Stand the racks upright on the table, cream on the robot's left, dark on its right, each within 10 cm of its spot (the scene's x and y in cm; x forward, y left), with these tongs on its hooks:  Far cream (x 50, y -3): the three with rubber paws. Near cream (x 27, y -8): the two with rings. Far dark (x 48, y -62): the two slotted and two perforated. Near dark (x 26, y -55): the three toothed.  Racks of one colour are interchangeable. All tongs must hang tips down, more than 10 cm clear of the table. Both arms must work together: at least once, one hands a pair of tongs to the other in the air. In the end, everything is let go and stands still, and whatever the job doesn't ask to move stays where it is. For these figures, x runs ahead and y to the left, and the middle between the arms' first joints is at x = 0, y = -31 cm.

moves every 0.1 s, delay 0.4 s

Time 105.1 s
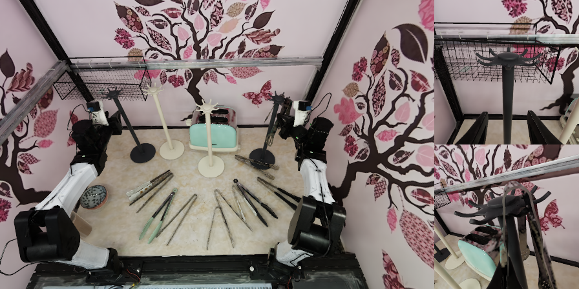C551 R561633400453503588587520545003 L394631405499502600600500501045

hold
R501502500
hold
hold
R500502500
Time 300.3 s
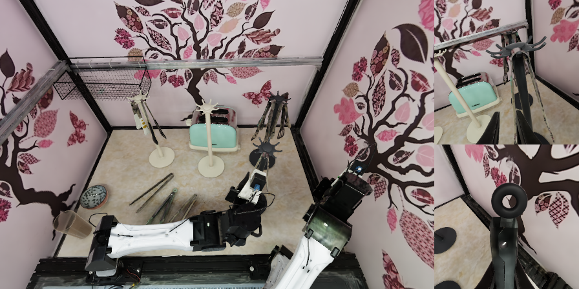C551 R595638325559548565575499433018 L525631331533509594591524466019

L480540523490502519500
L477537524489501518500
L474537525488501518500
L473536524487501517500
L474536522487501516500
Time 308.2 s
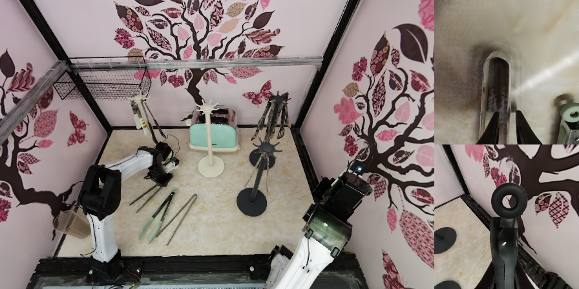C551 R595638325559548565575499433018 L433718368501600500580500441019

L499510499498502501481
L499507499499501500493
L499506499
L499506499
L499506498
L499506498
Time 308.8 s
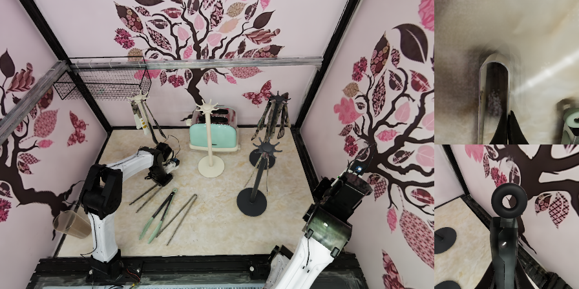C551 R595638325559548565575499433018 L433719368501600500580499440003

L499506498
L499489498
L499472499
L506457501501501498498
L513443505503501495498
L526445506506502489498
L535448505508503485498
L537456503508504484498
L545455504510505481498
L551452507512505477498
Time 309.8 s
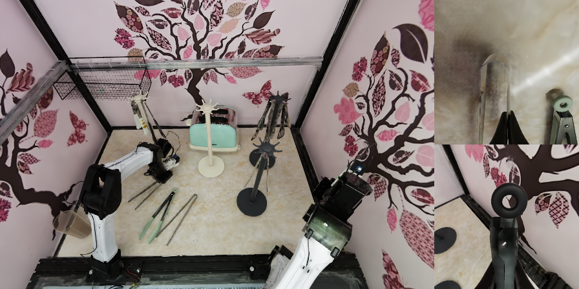C551 R595638325559548565575499433018 L435712369502600499579498439003

L557445510514505474498
L562439512515506471498
L562437511515507470498
L562436509514508470498
L561435506514509470498
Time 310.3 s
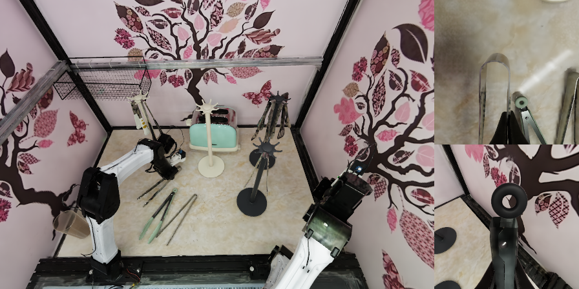C551 R595638325559548565575499433018 L446704369516599502575489435003

L546444505512506477498
L545441504512507476498
L547438501511508474498
L554432500512510471498
L542438501511508476498
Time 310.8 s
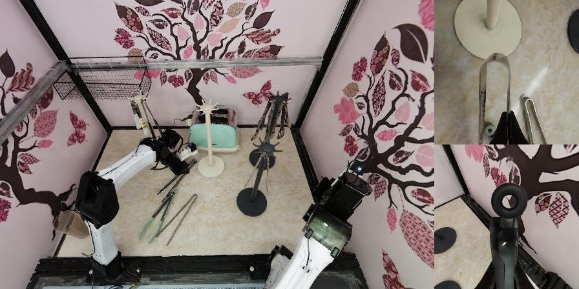C551 R595638325559548565575499433018 L467692370546588508561475425003

L544435497512509476498
L545432494512511474498
L549427491512513472498
L537433494511510476498
L538431493511511475498
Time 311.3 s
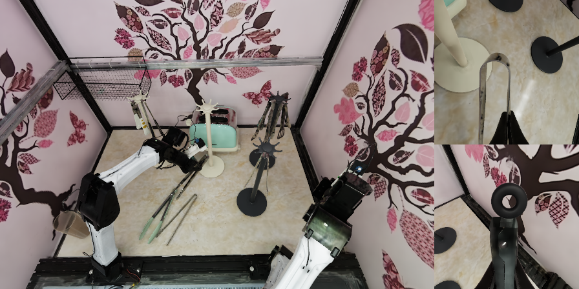C551 R595638325559548565575499433018 L481684369563577507549467419003

L537430490511512474498
L541424488512514471498
L531433491511511476498
L531430488512513476498
L529428487512514475498
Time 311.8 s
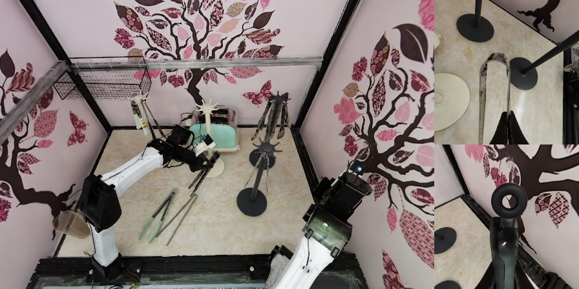C551 R595638325559548565575499433018 L495673366579561502530463412003

L530421485513516473498
L529420484513517472498
L526422480513518472498
L523427478514519473498
L519430476514520475498
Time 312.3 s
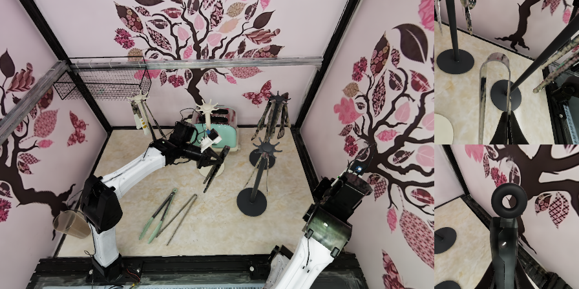C551 R595638325559548565575499433018 L505661363590544495513464408003

L516430475516520476498
L514441477514516480498
L511454480511512485498
L510466484508508489498
L509473488506505492498
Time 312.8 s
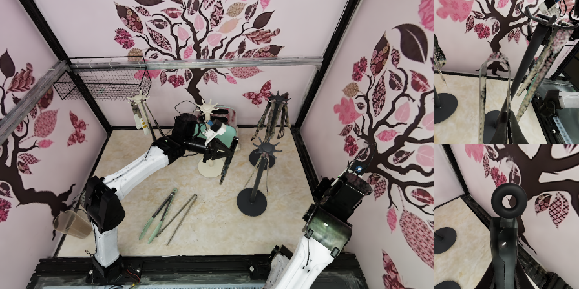C551 R595638325559548565575499433018 L515640357596518480484476404003

L508475490506504493498
L507474490506504493498
L507473490506503493498
L505475491506503493498
L503477493505502494498
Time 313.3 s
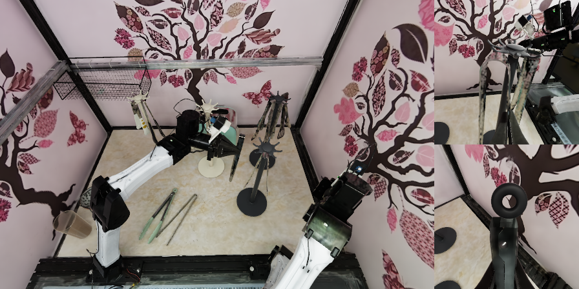C551 R595638325559548565575499433018 L519632352595509470472485405003

L501477495505502494498
L500478496505502495498
L500478495505502495498
L500479495505502495498
L499483495504501496498
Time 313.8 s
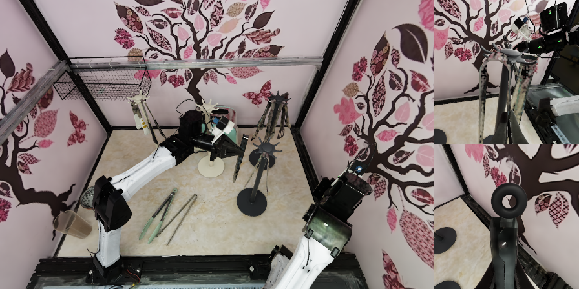C551 R595638325559548565575499433018 L522630350595507468469486406003

L499488496503501497498
L499492497
L499493497
L499494498
L499496499
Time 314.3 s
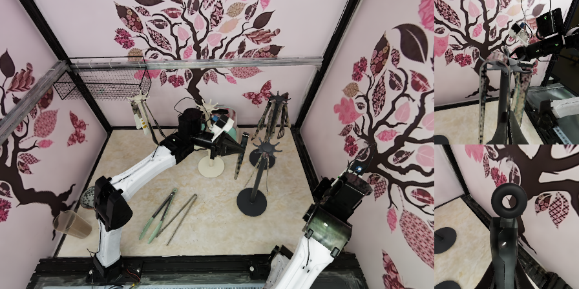C551 R595638325559548565575499433018 L522627350594505467468490406003

L499497499
L499497499
L499498499
L499498499
L499497499
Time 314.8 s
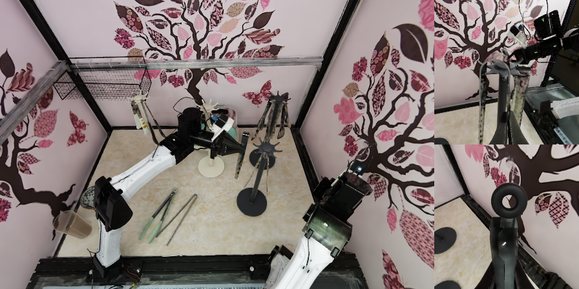C551 R595638325559548565575499433018 L522626350594505467467492406003

L499498499
L499498499
L499498499
L499498499
L499498499
L499498499
L499498499
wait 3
L501502501
L501502501
L507508497499501500498
L513513493499502500498
L518516493
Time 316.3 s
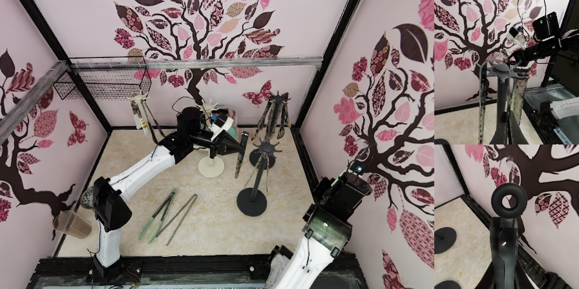C551 R595638325559548565575499433018 L522625349594504467467493406003

L521518497
L526524500
L531530502498498502498
L527532502497491503498
L522532500497484503498
L513528501497477502498
L506514502499474500498
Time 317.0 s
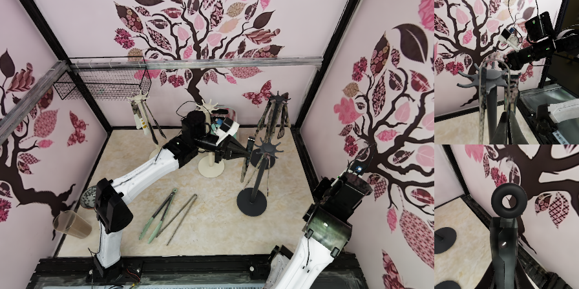C551 R595638325559548565575499433018 L526624344593503463464495407003

L503498502502472498498
L505498502502472498498
L506500504501471499498
L505500505501471499498
L505501506501471499498
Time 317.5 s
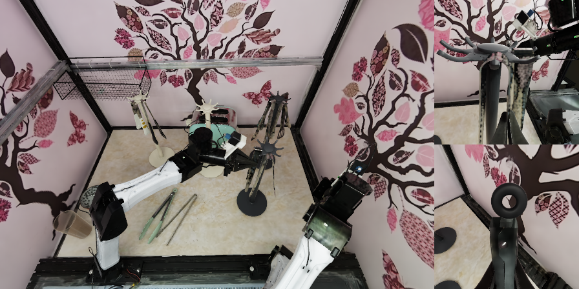C551 R595638325559548565575499433018 L532634341598506482483491402003

L503501507501470499498
L503502508501470499498
L502502509501470498498
L502502509501470498498
L501502509501470498498
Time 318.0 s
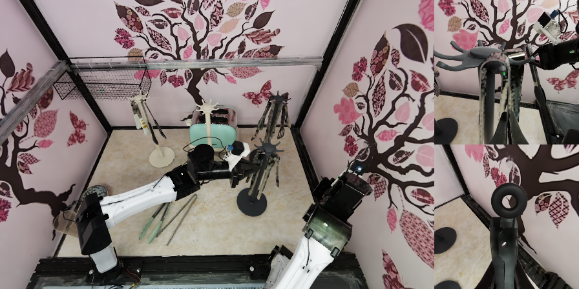C551 R595638325559548565575499433018 L534633338599507514514492401003

L500502509501470499498
L501502509500470499498
L503502510500470499498
L505506512500469500498
L505515515499468502498
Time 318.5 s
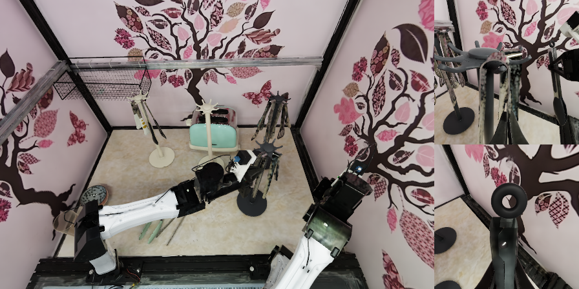C551 R595638325559548565575499433018 L536633336589506545545494411003

L504522515498468504498
L504525514498470504498
L502527513498472504498
L502527513498476504498
L501526511498482504498
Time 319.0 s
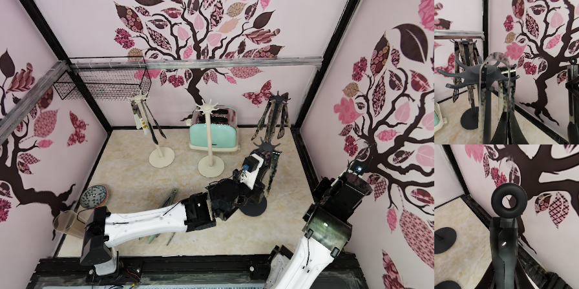C551 R595638325559548565575499433018 L538628334571501570570492429003

L500523510499488504498
L500521508499493504498
L502519506499495504498
L504520505499497504498
L505519504499498504498
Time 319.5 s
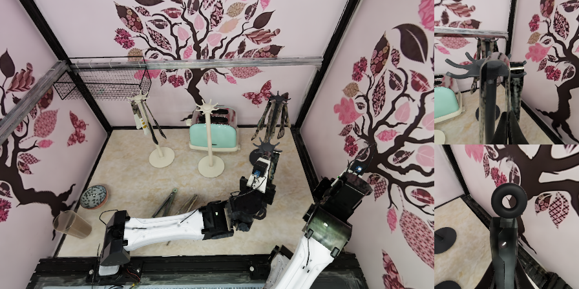C551 R595638325559548565575499433018 L540630335551502586586492449003

L506518504499498504498
L505514502499499503498
L502507502
L500505501
L500505500
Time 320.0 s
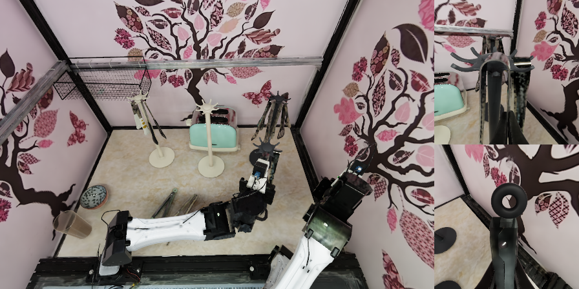C551 R595638325559548565575499433018 L539632336548503588588493453003

L500505500
L500505500
L501504500
L501504500
L501503500
L501503500
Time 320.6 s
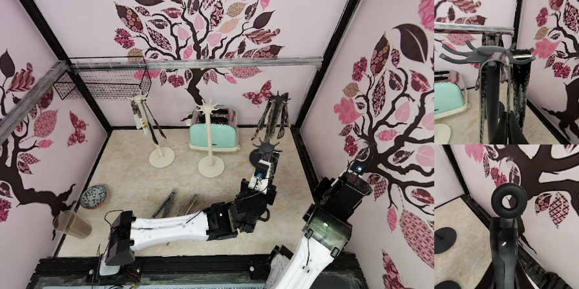C551 R595638325559548565575499433018 L540634337547504588588493453003

L501503500
L501503500
L501503500
L500502500
L500502500
L500502500
L500502501
L500502501
L500502501500500500518
L500502500500500500518
L500501500500500500514
L500496500
L499492500
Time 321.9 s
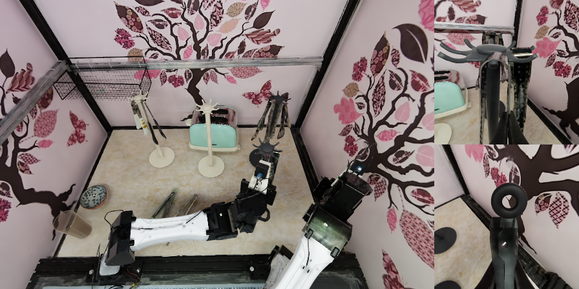C551 R595638325559548565575499433018 L540634337547505588588494454004

L499492500
L499492500
L499492500
L492492487
L485492473
L479497467500502503500
L474493466499503506500
L472493481498504510500
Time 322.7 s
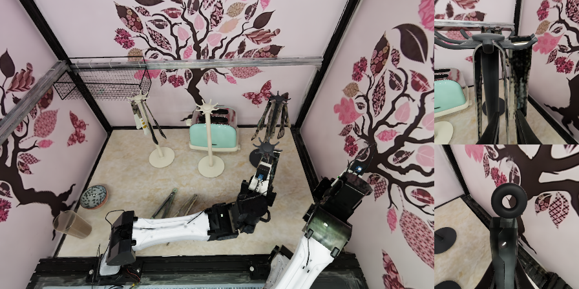C551 R595638325559548565575499433018 L540637337546506588589496454019

L470501494497505516500
L469516506495505521500
L470528510493507525500
L469535512491507526500
L467536512489507526500
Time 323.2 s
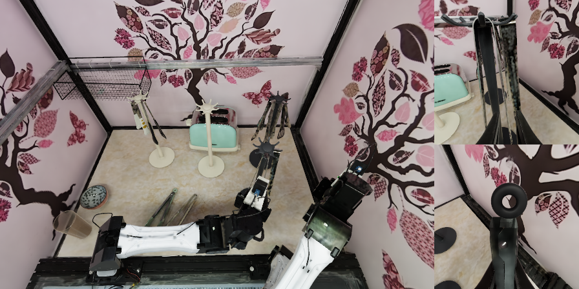C551 R595638325559548565575499433018 L535640327550512586586504449019

L473526507491506520500
L472524506491505518500
L470525507490505517500
L471523508490504516500
L467524510489503515500
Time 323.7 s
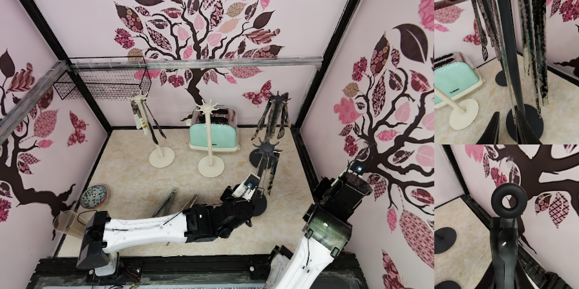C551 R595638325559548565575499433018 L525651332549534581580521443019

L466525510488503515500
L467523507488503514500
L466524507486503514500
L464526505485502513500
L466525504486502512500
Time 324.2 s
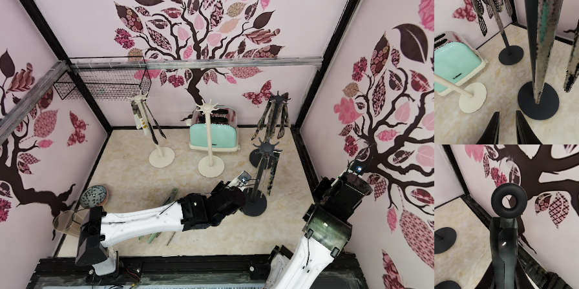C551 R595638325559548565575499433018 L516663338542553574573528438019

L464526503485501512500
L463527501483501512500
L465525500484500511500
L463528499483500511500
L462531497482499511500
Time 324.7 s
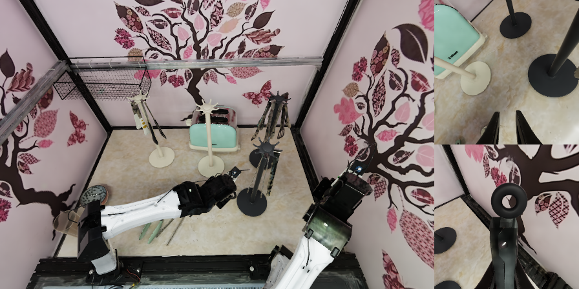C551 R595638325559548565575499433018 L505674343533570563569528433019

L465530496483499511500
L463531495481498511500
L462534493479497511500
L465531493481498510500
L463532491480497510500
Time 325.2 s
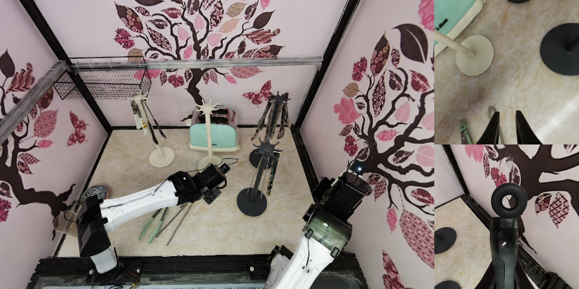C551 R595638325559548565575499433018 L493682347523584549569522431019

L461532489478496510500
L466527488481497509500
L465527487480496508500
L467524485481496507500
L468523485481496507500
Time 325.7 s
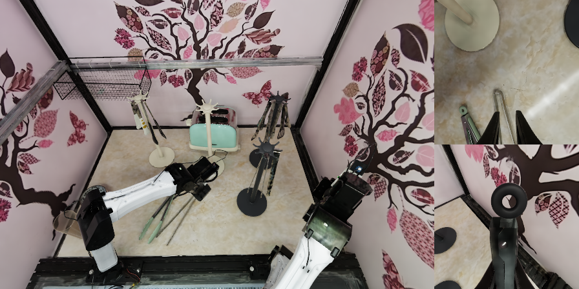C551 R595638325559548565575499433018 L482690348514593534571515431019

L475518486485497506500
L480518485487498506500
L484517485489499505500
L485518487490499504500
L484518489491499504500
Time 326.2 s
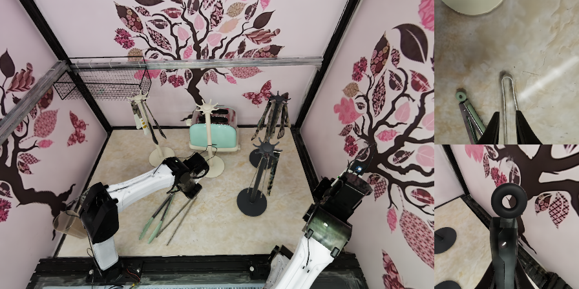C551 R595638325559548565575499433018 L470699348506599515577505436019

L486516490492499504500
L488514490492500504500
L489513491493500503500
L488514491493500503500
L488512491493500503500
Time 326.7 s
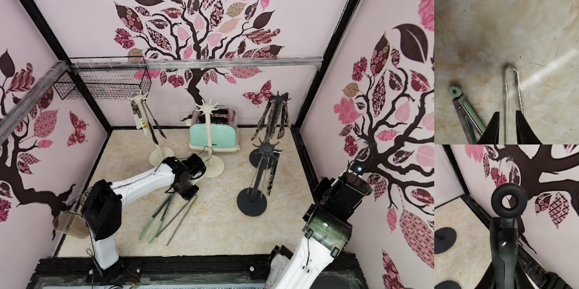C551 R595638325559548565575499433018 L467704346503600507579502438019

L491509492494500503500
L493506492495501503500
L494505492496501503500
L494504493496501502500
L494504493496501502500
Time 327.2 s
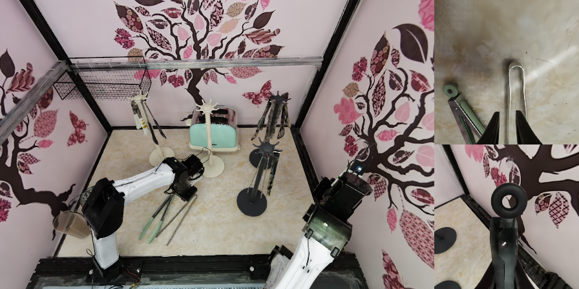C551 R595638325559548565575499433018 L465707346502600503580500440019

L494504493497501502500
L494504494497501502500
L495502495498500502500
L498500498
hold
hold
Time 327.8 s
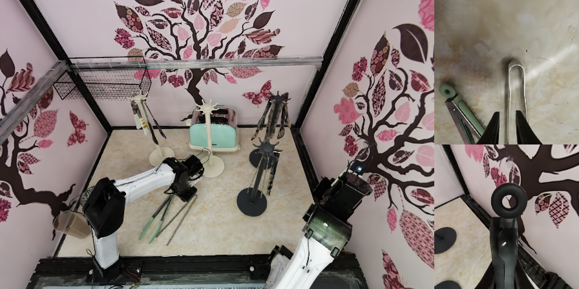C551 R595638325559548565575499433018 L464708345502600501579499439019

hold
hold
L497507495
L493515489
L494524489
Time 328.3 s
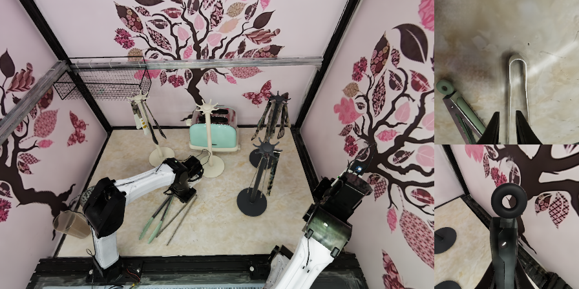C551 R595638325559548565575499433018 L463708344500600499579499439019

L500523497503501498500
L509514506505501495500
L511512508506501495500
L509511506504501497500
L507511503503500498500
L506507503
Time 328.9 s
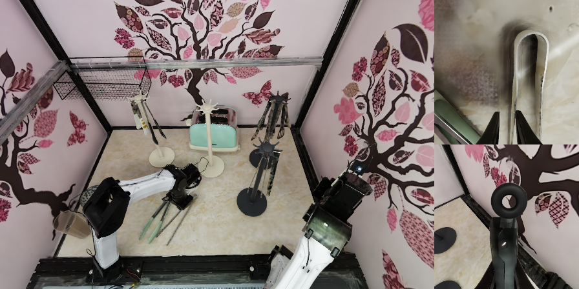C551 R595638325559548565575499433018 L459717339497600495579500439019

L504505501
L504505502
L504505502
L505505501
L505505501
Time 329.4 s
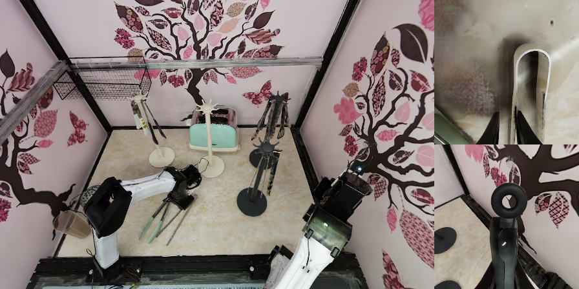C551 R595638325559548565575499433018 L460719341499600498579499439019

L505505501502501499481
L504505502502500499481
L503505501501500499493
L502505502
L502505501
L503505501
L502505501
L502505502
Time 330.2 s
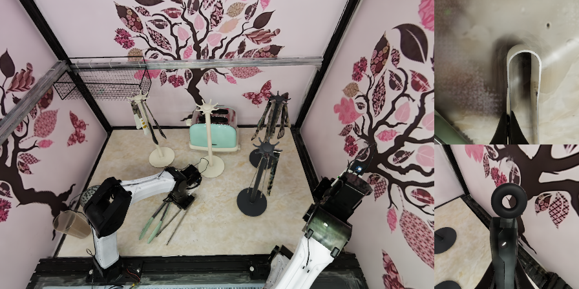C551 R595638325559548565575499433018 L460719341500600498579499439003

L502487502
L502470502
L509455504502500496498
L516442507503501492498
L528442511505502484498
L537445512505502478498
L543449512505504473498
L547450514505506471498
L550446517507507469498
L551441520509508467498
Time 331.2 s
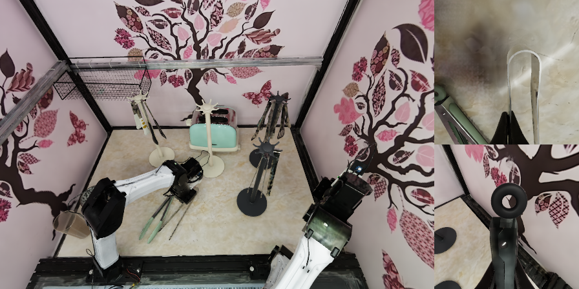C551 R595638325559548565575499433018 L464710343504600499579496439003

L551437521510509466498
L550435520511510466498
L549430519512511466498
L548428518513512466498
L546427516513513467498
